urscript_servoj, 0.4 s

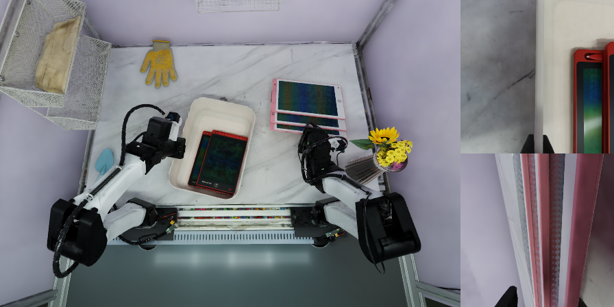R joints 13 69 12 28 19 103, 314 -278 74, 87 -11 -47, -46 11 -88, 36. L joints -20 69 36 -28 4 -9, 258 195 68, 42 -24 -88, -24 -96 15, 4. Camera -45 4 911, 30 1 -95, -1 -100 -1
servoj([0.2353, 1.2073, 0.2065, 0.4883, 0.3274, 1.7971]) # right
rq_move(160) # right
servoj([-0.3460, 1.2030, 0.6242, -0.4937, 0.0712, -0.1594]) # left
rq_move(244) # left

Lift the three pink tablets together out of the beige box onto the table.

servoj([0.1516, 1.2786, 0.5874, -0.2339, 0.1832, 1.8081]) # right
servoj([-0.3382, 1.2162, 0.5990, -0.4512, 0.0926, -0.1437]) # left
rq_move(255) # left
